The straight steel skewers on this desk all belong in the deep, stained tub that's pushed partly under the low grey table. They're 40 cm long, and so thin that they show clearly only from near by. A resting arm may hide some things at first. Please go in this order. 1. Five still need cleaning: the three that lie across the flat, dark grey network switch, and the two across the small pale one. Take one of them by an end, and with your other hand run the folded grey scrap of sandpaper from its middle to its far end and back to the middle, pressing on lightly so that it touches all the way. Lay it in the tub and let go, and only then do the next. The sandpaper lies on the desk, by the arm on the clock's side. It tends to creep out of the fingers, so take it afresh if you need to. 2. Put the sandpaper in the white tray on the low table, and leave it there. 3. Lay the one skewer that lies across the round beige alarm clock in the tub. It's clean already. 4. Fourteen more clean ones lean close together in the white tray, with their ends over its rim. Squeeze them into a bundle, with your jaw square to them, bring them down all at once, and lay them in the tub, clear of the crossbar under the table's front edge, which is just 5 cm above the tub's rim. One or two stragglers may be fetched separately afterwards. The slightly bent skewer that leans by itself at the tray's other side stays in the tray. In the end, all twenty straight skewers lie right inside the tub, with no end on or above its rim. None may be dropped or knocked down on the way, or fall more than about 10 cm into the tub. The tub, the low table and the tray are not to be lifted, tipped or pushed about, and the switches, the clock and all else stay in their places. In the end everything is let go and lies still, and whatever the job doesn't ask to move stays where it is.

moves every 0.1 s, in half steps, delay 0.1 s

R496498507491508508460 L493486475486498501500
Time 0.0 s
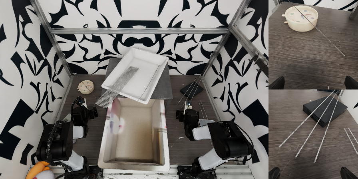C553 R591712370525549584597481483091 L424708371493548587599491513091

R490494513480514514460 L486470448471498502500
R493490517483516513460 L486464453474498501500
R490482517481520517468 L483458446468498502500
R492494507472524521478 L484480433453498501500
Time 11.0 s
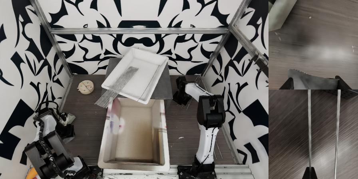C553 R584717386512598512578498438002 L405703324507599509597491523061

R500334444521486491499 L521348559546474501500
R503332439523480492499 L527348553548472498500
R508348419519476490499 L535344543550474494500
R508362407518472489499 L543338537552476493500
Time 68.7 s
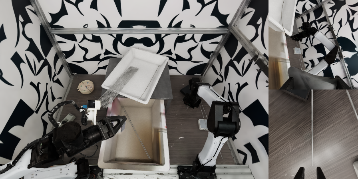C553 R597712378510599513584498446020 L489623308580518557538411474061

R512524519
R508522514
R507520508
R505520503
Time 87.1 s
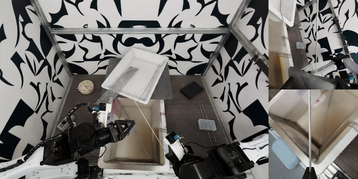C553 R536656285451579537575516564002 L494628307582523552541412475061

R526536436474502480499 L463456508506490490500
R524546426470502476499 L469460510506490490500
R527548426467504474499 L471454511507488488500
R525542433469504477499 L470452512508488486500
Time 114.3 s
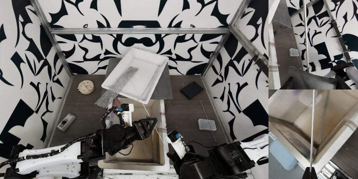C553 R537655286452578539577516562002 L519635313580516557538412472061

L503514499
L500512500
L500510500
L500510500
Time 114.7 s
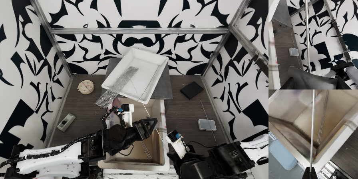C553 R537655286452578539577516562002 L520636313580517557538412472061

L500510500
L500508500
L500508500
L500508500
L500508500
L500508500
L500508500
L500506500
L500506500
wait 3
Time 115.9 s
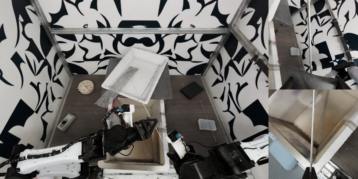C553 R537655286452578539577516562002 L520636313580518557539412473061

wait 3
L474488497
L450478494
L431470492498498499500
L417454491
R508504502497506498499 L411442494501496491500
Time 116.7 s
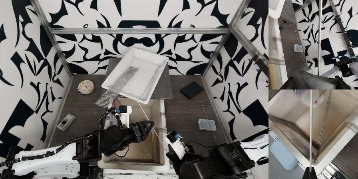C553 R535654285448577538573517566002 L513637310581523554543414473061

R516510505497510494499 L409432498502494489500
R522516510496512491499 L408418495502496485500
R523516511498512492499 L407404492502496480500
R523514511498510492499 L406398491504496477500
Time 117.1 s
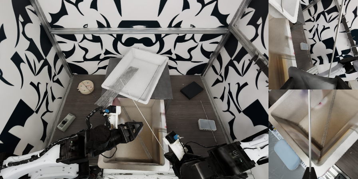C553 R534654284448577537573518566002 L502636309579528555547415476061

R521512508500508493499 L404400490506496478500
R521524480489506487499 L428416493505498480500
R524536451481502482499 L453428493507498481500
R522540434475500479499 L475438495506500482500
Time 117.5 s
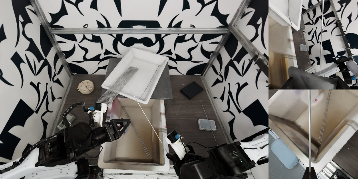C553 R537657283453581535576517563002 L491630309579526556545414477061

R523544425470502476499 L481442496508498482500
R525544425467504476499 L482436499508498479500
R524536435470504480499 L482430499509496477500
R519538448469506477499 L481434501509496477500
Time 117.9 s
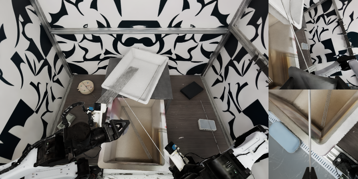C553 R539663271463590523577516562002 L491629308580526555545414477061

R518544462469506473499 L486448501508496482500
R509550484471504467499 L491468504505496487500
R501554503473502463499 L498486503503498495500
R482552527474500464499 L501494503
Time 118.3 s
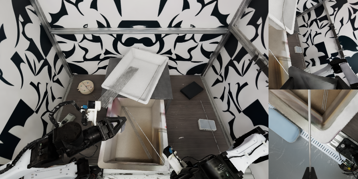C553 R540669269478597512584513553002 L489623308581519556538411475061

R472548537473494466499
R461542547477492473499
R457534549480490479499
R457522547482488487499
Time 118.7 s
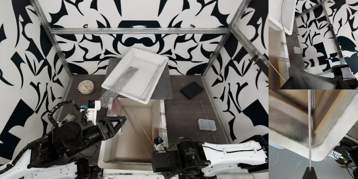C553 R536677279497600502589502545002 L489623308581518556538411474061

R454518552485490494499
R453520556487492495499
R455522557489494496499
R456536551493496496499
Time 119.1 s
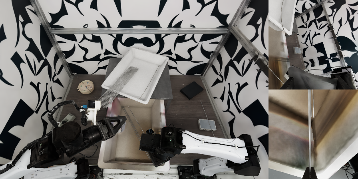C553 R529680289503600496591499542002 L489623308581518556538411474061

R457548547497498498499
R471536527
R474542517501498503499
R479550509502498504499
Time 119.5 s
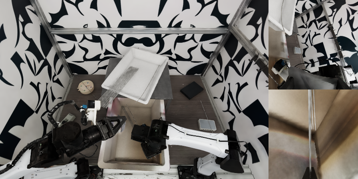C553 R523686296503600496591499541002 L489623308581518556538411474061

R484568504503500502499
R485580503503502502499
R482576503507502504499
R482566503507502504499
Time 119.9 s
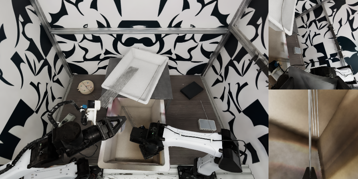C553 R522696296502600496592499539002 L489623308581518556538411474061

R482556503510502503499
R486540504506500501499
R492536502506500501499
R496532502
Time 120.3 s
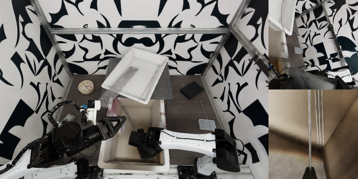C553 R518701296499600499593501537002 L489623308581518556538411474061

R502534501
R502532501504500498499
R502532501
R503532499505500496499
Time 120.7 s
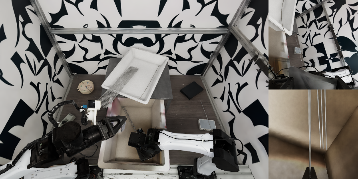C553 R518704296498600500593502536002 L489623308581518556538411474061

R503532499505498496499
R505526499503498495499
R507522500
R509516501
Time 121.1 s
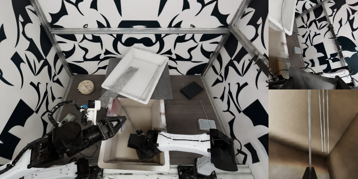C553 R517707296498600501593502536002 L489623308581518556538411474061

R510516499503498495499
R510516499503498495499
R513516498501496494499
R510512499501498494499
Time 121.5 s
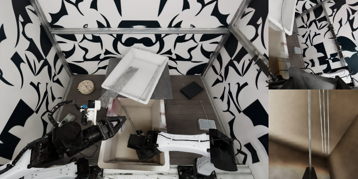C553 R517708296498600502593501536002 L489623308581518556538411474061

R507508500
R503504499
hold
hold
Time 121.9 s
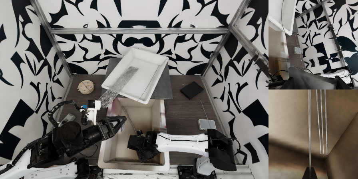C553 R518709296500600502593499536002 L489623308581518556538411474061

hold
hold
R500500500500498500520
R500500500500498500520
R500500500500500500514
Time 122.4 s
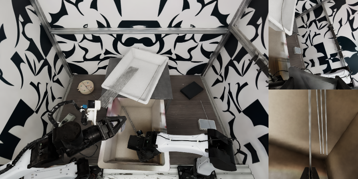C553 R518709296500600502593499536019 L489623308581518556538411474061

hold
hold
hold
R509452501505494503500
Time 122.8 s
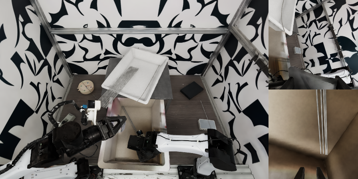C553 R518709296500600502593499536020 L489623308581518556538411474061

R516404500509490505500
R524360502514488508500
R528330507516486512500
R558342524517490510500
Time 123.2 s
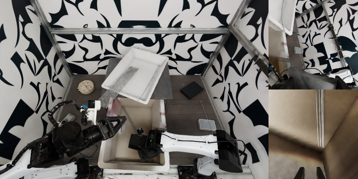C553 R518693297495600508591502541020 L489623308581518556538411474061

R587366537514494504500
R604408544511500497500
R603434550510504499500
R594452545507504500500
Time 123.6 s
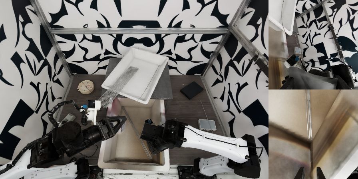C553 R531677303492599514591501541020 L489623308581518556538411474061

R568466530506502501500
R570480522505502499500
R577488519505502499500
R591490523505506499500
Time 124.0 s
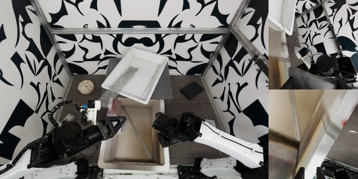C553 R541674308493598517592500538020 L489623308581518556538411474061

R573488517506504501500
R570492515504504500500
R574500515503504499500
R586504520503508499500
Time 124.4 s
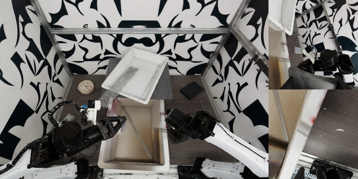C553 R554673312494598520595499532020 L489623308581518556538411474061

R566500510
R560500507502500501500
R563506511497500501500
R574514515497506501500
